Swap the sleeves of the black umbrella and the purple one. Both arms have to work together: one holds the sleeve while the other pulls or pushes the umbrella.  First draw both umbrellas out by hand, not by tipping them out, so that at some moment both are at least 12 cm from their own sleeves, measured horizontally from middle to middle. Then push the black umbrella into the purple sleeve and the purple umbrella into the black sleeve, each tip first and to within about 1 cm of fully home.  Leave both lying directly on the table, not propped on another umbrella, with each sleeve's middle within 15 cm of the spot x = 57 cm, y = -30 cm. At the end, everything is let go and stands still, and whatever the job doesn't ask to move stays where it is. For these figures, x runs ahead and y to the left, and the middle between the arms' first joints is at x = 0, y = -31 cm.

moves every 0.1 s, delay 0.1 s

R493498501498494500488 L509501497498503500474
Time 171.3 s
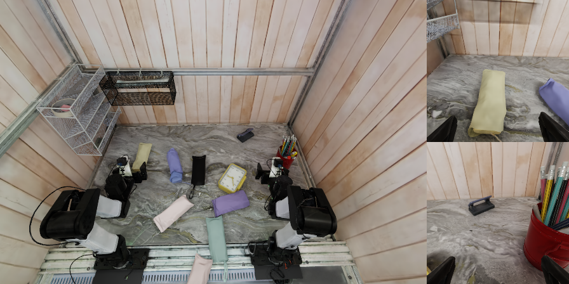C550 R569693374503518598600502497094 L406692378498521598600497503095

R487497503497489499488 L518502494497506500474
R470491505493474498492 L539503486494513501486
R455485508490462496500 L557505479491519502500
R440481506487450494500 L570509472487524503500
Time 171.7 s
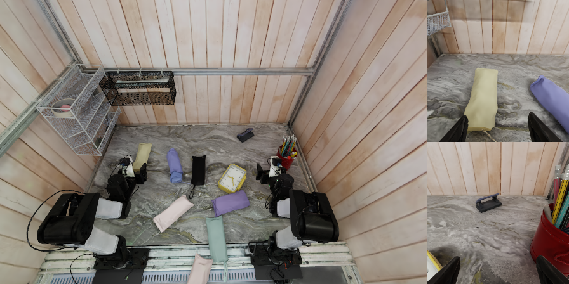C550 R564690375487522597599501513082 L416691375508524597600497493070

R430486499483442493500 L574514468484527504500
R428496491480440492500 L575521465481527507500
R429500483479440491500 L575524465481528508500
R433504479480444491500 L575520467482528510500
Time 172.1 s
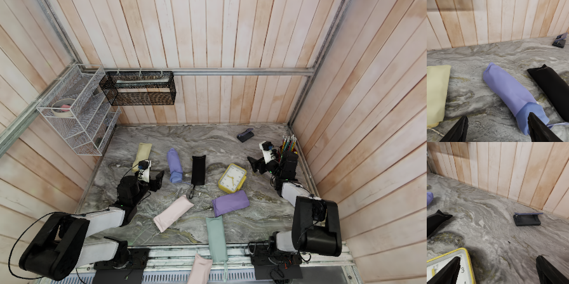C550 R548679382444534576579493561082 L442693365535537586593498463070

R436504475482446491500 L573515468484527510500
R444502473484451491500 L574511468486527511500
R450499472487454492500 L573511468487527512500
R457498471488459493500 L572514468488526514500
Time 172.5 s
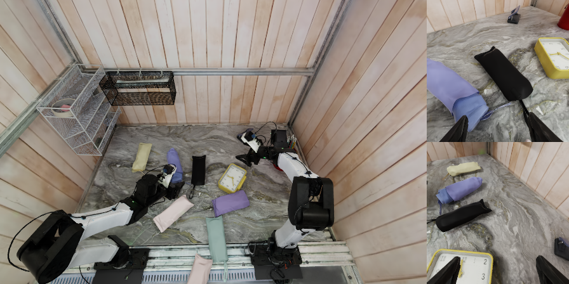C550 R531676384422550537539492592082 L468695355555551566577499436070

R462497470489462494500 L571514467489527514500
R472498470490471496500 L572513467490527514500
R480498472490478498500 L572512467491527515500
R489499474490486500500 L569511467492527515500
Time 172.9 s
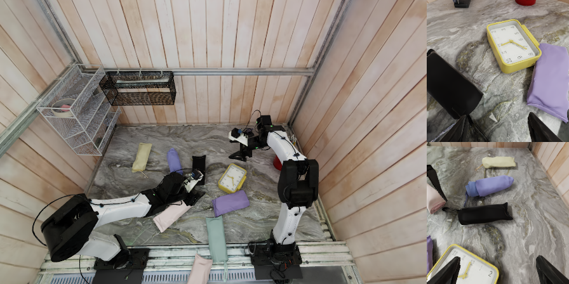C550 R521675382419557511508492599082 L493699345564564543556500417070

R494499480491492501500 L565511466493527515500
R496500484492495501500 L547511471494522512500
R496500487493497502500 L532511476495517511500
R495499490494498502500 L513510484496510508500
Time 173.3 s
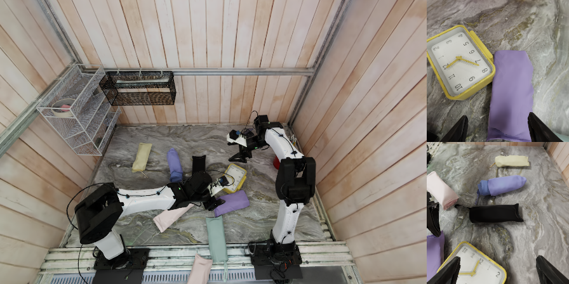C550 R521675379419559505502495600082 L512700337564572525535501406070

R495499492495498502500 L505507491498506505500
R495499494495499502500 L501504494498504503500
R497498496496499502500 L501502495499503502500
R498498498 L502502496499503501500
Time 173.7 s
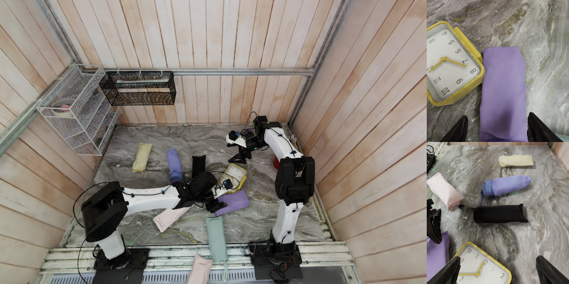C550 R520675378419558501501499600082 L513702335562575522532502405070

R499497499 L503501497
L503500497
L503500498
L502499499
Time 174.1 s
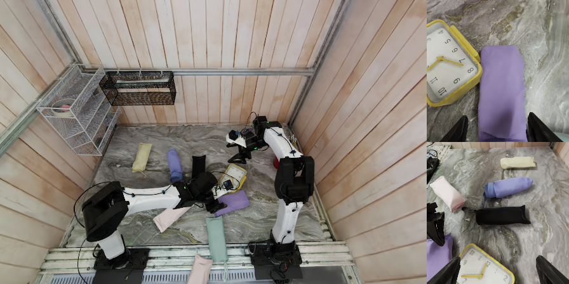C550 R519674377418557500501501600082 L513702335562576521530501405070

hold
hold
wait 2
L502505501
L504510501
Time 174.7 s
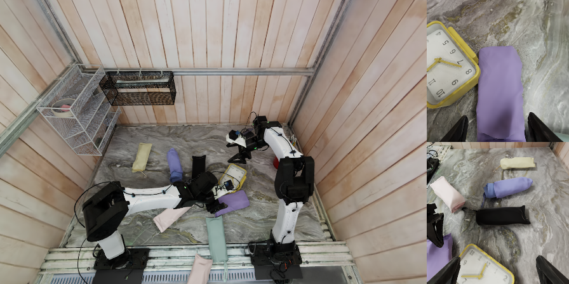C550 R519674377418557500501501600082 L513702334562576520530501404070

L509520501
L515527502501501499500
L516530503
L516529504
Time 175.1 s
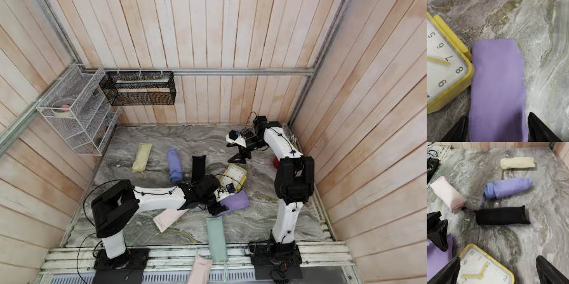C550 R519674377418557500501501600082 L516712334560578518528500404070

L514517505502500496500
L512508505502499495500
L507502504502499497500
L505499503502499497500
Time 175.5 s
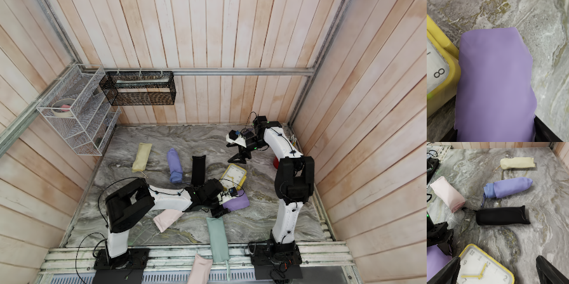C550 R519674377418557500501501600082 L518718334561577518528500404070

L504497503
L503497503
L502498502
L502498502
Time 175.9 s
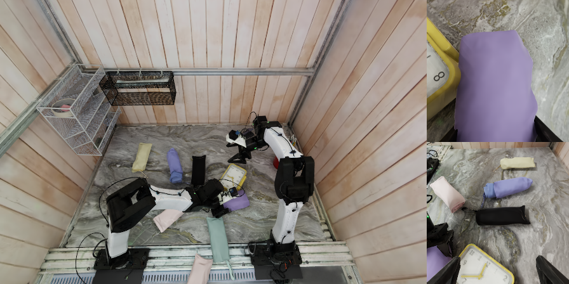C550 R519674377418557500501500600082 L519718334562577518527501404070

L501499502
hold
hold
L498502501
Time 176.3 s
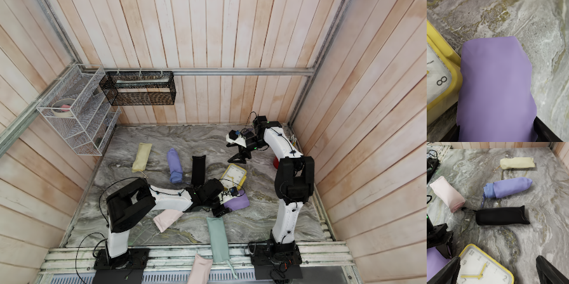C550 R519674377418557500501500600082 L520717335563575519527501404070

L498503500
L498503500
L498503499
L498503499
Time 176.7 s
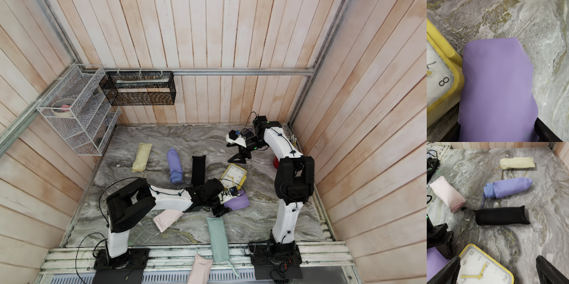C550 R519674377418557500501500600082 L520717335563575520528502404070

L498502499
L498502499
L498502499499500501495
L498502499499500501495
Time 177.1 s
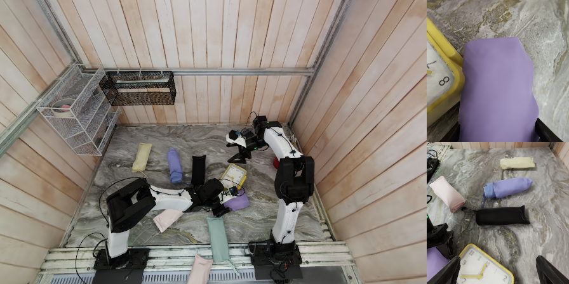C550 R519674377418557500501500600082 L520717335563575520528502404068

L498502499499500501494
L498502499499500501494
L499502499499500501494
L498502499499500501494
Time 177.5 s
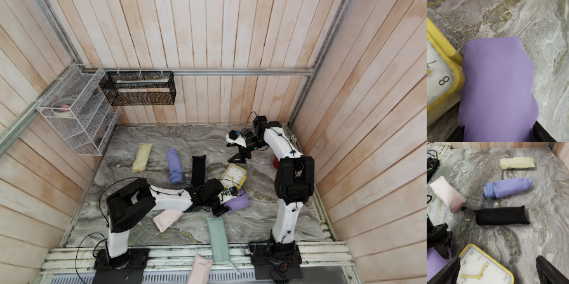C550 R519674377418557500501500600082 L520717335563575520528501404060

L499501499499500501494
L499501499500500500494
L499501499500500500495
L499501499500500500495
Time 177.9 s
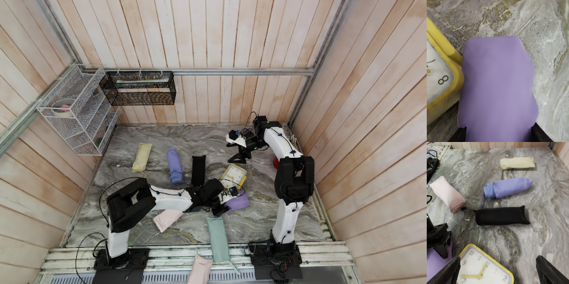C550 R519674377418557500501500600082 L520717335563575520528501404057

L499500499500502500507
L499500499500504500500
L499498498500507501500
L500497496499511500500
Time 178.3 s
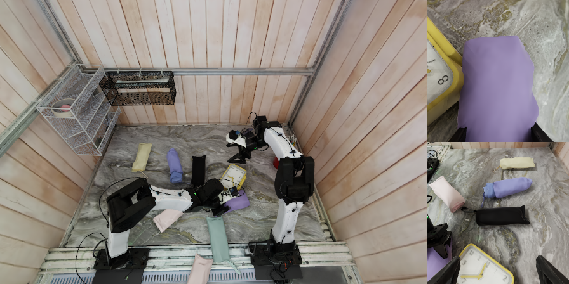C550 R519674377418557500501500600082 L520717335563575519528502404057

L501497495499512500500
L501496496499512500500
L502490497500509501500
L502484497500507500500
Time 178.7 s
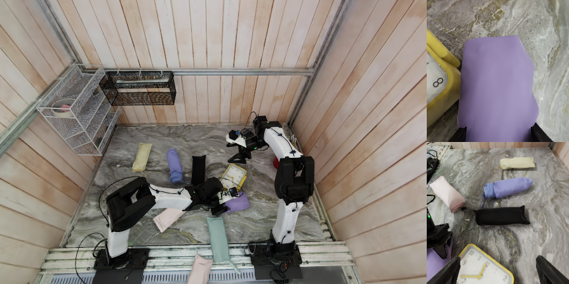C550 R519674377418557500501500600082 L519717334564576514520501402057

L503468498500505500500
L504452498500504499500
L503436499500504498500
L506422502502504495500
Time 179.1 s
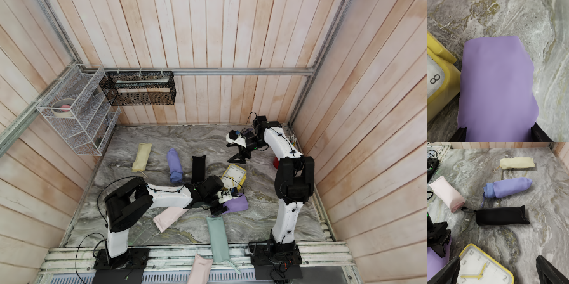C550 R519674377418557500501500600082 L517715333558581510519498402057

L502417511504504491500
L493421517505505490500
L474437526505506491500
L461451531505507493500
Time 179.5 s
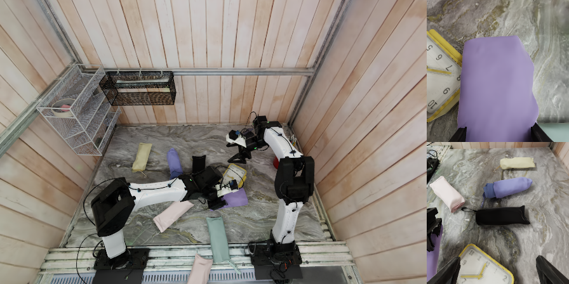C550 R519674377418557500501500600082 L513700336559581509518497402057

L454459533505509492500
L452463531505511492500
L452465526505513492500
L453466524505514492500
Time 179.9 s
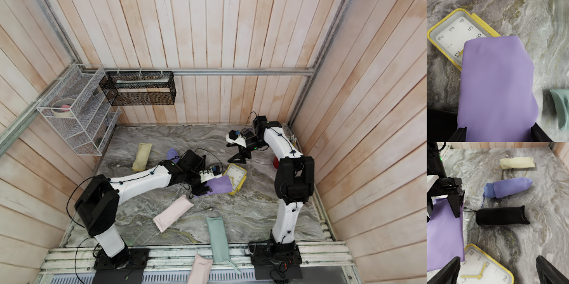C550 R519674377418557500501500600082 L494696349558581508518496402057

R494503497 L453465523505515491500
R487505493 L455461526506515490500
R471511484 L458458527508515490500
R459514474 L461462526508515490500
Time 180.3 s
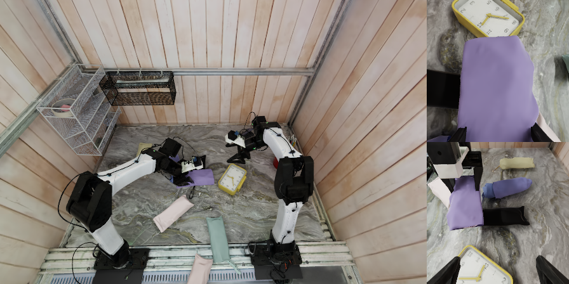C550 R516677376418557499500501600082 L474692360559581505513496401057

R452510471 L471472516505514491500
R451507475503502501500 L480479508503513492500
R462503485504504501500 L494480500502511492500
R472502493504505502500 L504478498503509492500
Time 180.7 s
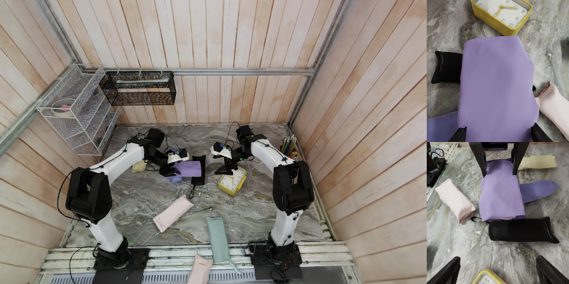C550 R500682364419558495496503600082 L463690365560580501507496400057

R486498501503505502500 L509477498504507492500
R494496503503505501500 L510478500504505492500
R498494503502503501500 L510478502504504492500
R499495499 L509478503504504492500
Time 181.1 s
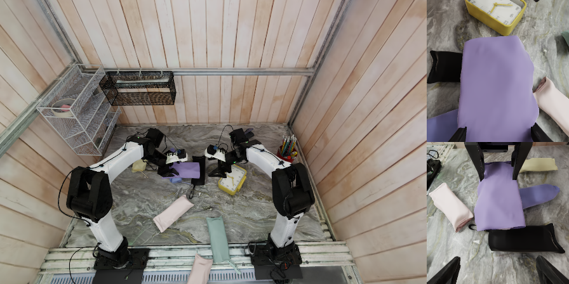C550 R497683365418558499500502600082 L463690364560580499504496400057

R499496497 L509480502504503492500
R499495497 L506486500503502494500
R499496497 L504492498501501496500
R499497498 L502494499
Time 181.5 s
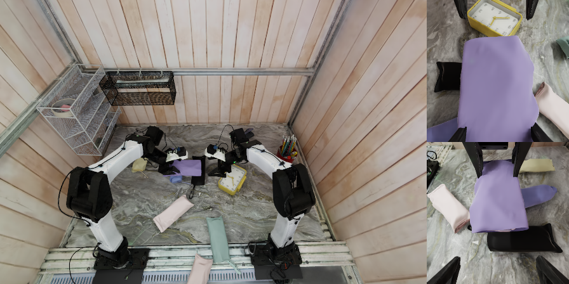C550 R497682365418557500501501600082 L465686365565576499501498400057

L501495500
L500496501
L499496501
L499497501
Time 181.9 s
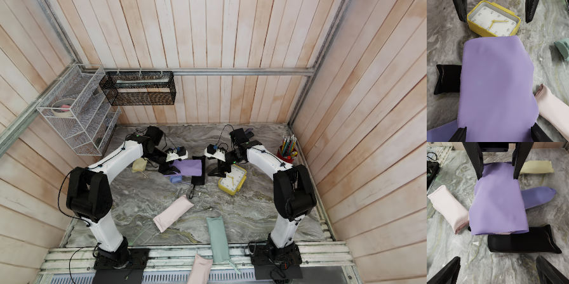C550 R497682364418557500501501600082 L466685365566575499501498400057

hold
hold
hold
hold
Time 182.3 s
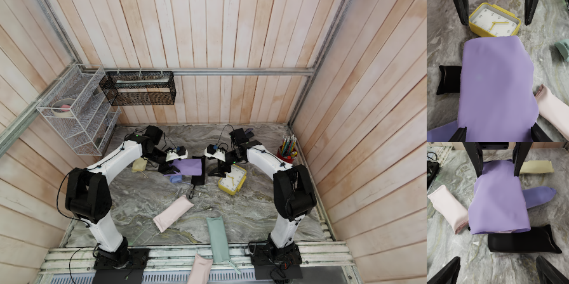C550 R497682364418557500501501600082 L466684365566575500501499400057

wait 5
R497502500500500500494
R494503500500500500494
R486506500
R480508502
R476509503
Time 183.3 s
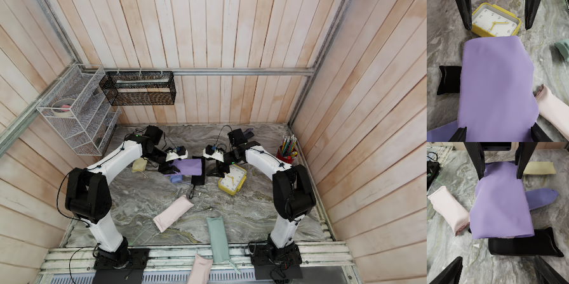C550 R493682363418557500499500600077 L466684365566575500501499400057

R476511504
R482513506
R487512507498502499500
R494510508
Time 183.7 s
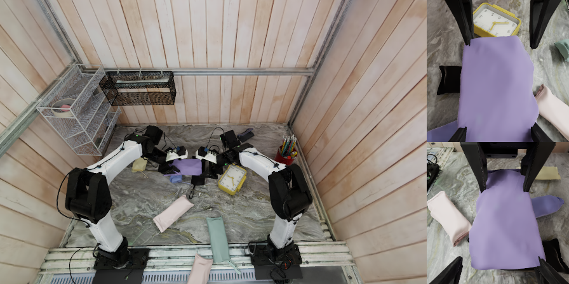C550 R487683363418557499499500600077 L466684365566575500501499400057

R497508507
R498506507
R498505506
R498505506
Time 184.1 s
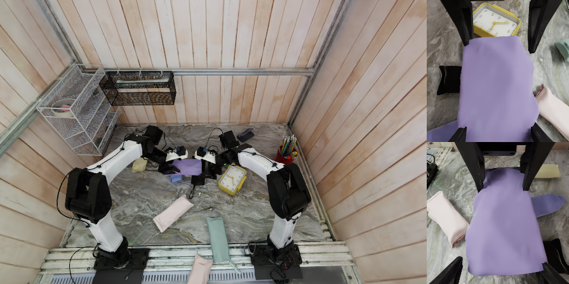C550 R487684363418557500500500600077 L466684365566575500501499400057

R498505506
R498504505
R498501505
R498497504
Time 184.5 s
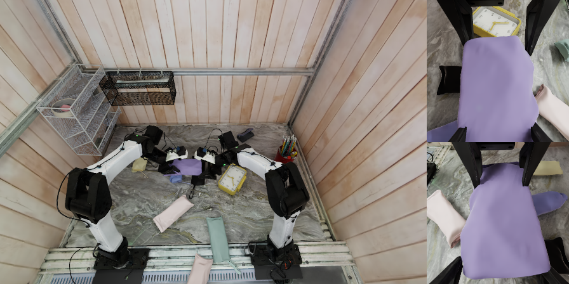C550 R487686364419558499500502600077 L466684365566575500501499400057

R499496503
R499497502
R500499500
R500500500500500500460
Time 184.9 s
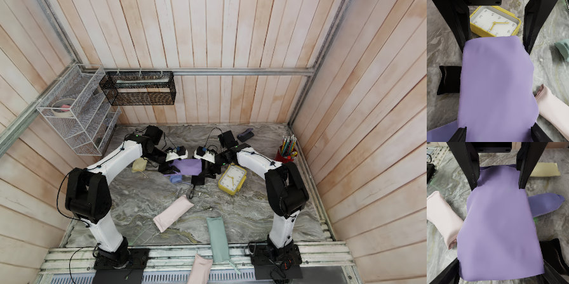C550 R486685365418558500501501600077 L466684365566575500501499400057

R500500499500500500460
R500500499500500500460
R500500500500500500460
R500500500500500500460
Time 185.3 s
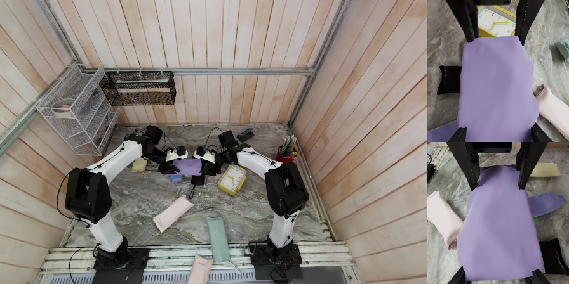C550 R486685365418558500501501600052 L466684365566575500501500400057

R500500500500500500460
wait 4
R500498498500502497490 L500501499500498504500
R501497497500505494490 L500500499500495507500
R503497497500505494490 L497500500500495507500
R506496497500504495490 L496498500500496505500
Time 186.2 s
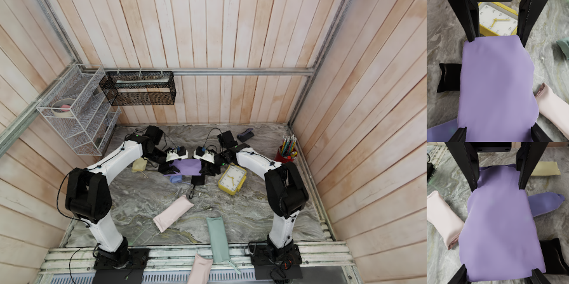C550 R486686364420560501502501600052 L465685365563578501502500400057

R508494498500503497490 L495495499500496502500
R509494498500503497490 L493495499500497502500
R511494498500503498490 L491495499500497502500
R512494498500503498490 L491494498500497502500
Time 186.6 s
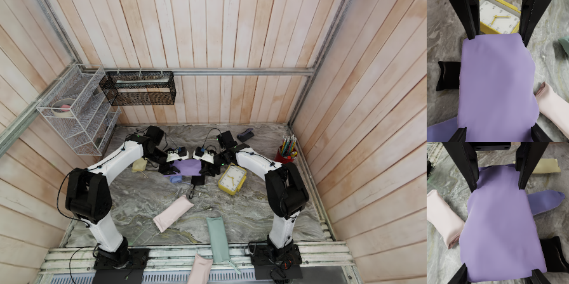C550 R486685364420560501502501600052 L465685365563578501502500400057

R513495497500502498490 L490495498500497502500
R514495497499502498490 L488495498500497502500
R516496497499502497490 L486497498499497502500
R517497497499502497490 L485497499499497502500
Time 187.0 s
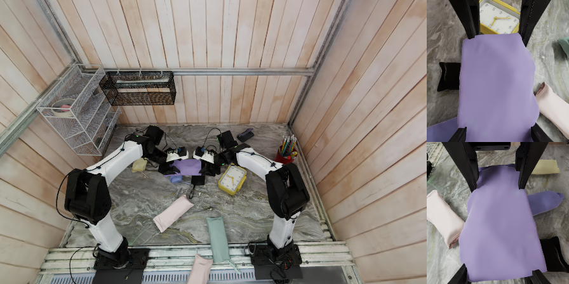C550 R486685364420560501502501600052 L466685364563577501502500400057

R518497497499502498490 L483497500500497502500
R519497498499502498490 L481497500500497503500
R520497498499503498490 L480497500500497503500
R521498497498503497490 L480497500500497504500
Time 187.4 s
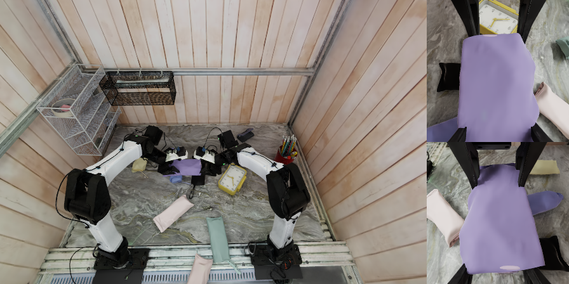C550 R487684364420560501502500600052 L465684365564577501501500400057

R521498497498503498490 L480497499500497504500
R521498496498503498490 L480498499500497504500
R521498497499502498490 L480497499500496504500
R520499496499502498490 L479498499499496504500
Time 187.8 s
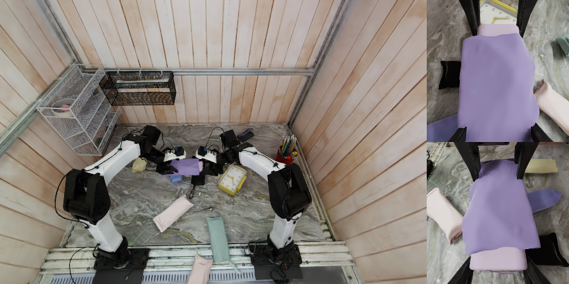C550 R489684364420560502502500600052 L463684365564577501501501400057

R520500496498502498490 L479498498499496504500
R520500495498503497490 L479499498499497504500
R521500495498503497490 L480499498499497504500
R521500495498503497490 L480499498499497504500
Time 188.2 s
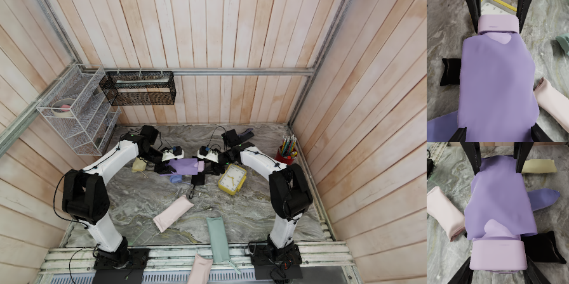C550 R491684364420560502502499600052 L461684365565576501502500400057

R521500495498503498490 L480499498499497504500
R521500496498502498490 L479499498499497504500
R521500495498502498490 L479499497499497504500
R520500495498502498490 L479498498500497504500
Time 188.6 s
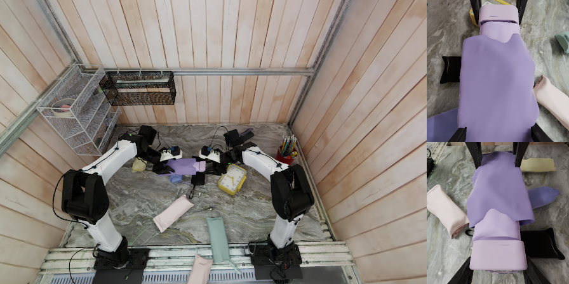C550 R493683364420560502502499600052 L459684365565576501502500400057

R520500495498503498490 L480498497500497504500
R520500495498503498490 L481498497499497504500
R520501494498502497490 L481499496499497504500
R520501495498502497490 L481499497499497504500
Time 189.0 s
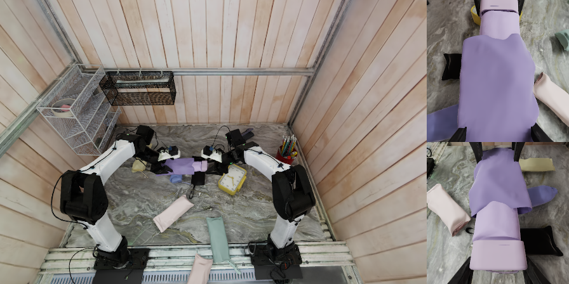C550 R495683364420560502502499600052 L457683365565576502502501400057

R520501495498502497490 L480499497499498504500
R520500495498503497490 L481499497499498504500
R521500495498503497490 L480498496499498504500
R522500494498502497490 L480498497500498504500
